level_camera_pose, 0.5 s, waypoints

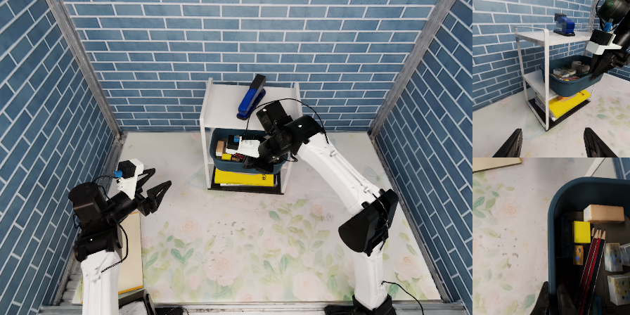R 38 647 506, -54 82 18, 9 -16 98, 7. L -201 598 417, 64 10 77, 77 -1 -64, 62. Camera 890, 1 77 64, 100 -1 0
R510662376446582518509484598007 L450649354564510577577499436062

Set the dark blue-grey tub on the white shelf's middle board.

R510666376446583515508488599000 L450649354564510577577499436063
